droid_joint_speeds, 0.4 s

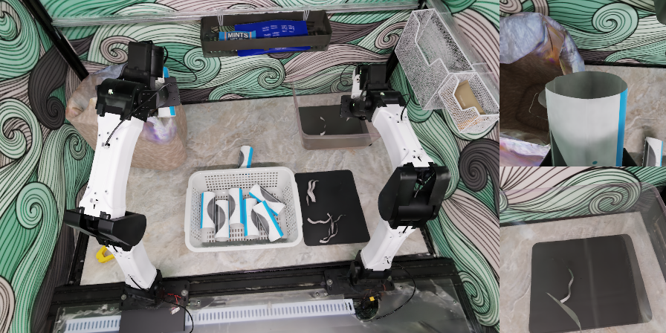R joints -3 108 99 -43 1 3, 499 -338 214, 62 -6 -78, -11 -99 -1, 2. L joints -17 108 135 -72 -16 -15, 455 215 377, 73 6 -68, 9 -100 1, 40. Camera -88 15 919, 49 -2 -87, -7 -100 -2

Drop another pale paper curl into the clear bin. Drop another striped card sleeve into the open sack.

[-0.06, 0.61, 0.72, -0.09, -0.02, -0.06, 1.00, 0.58, 0.02, -0.16, 0.85, 0.36, 0.36, 0.58]
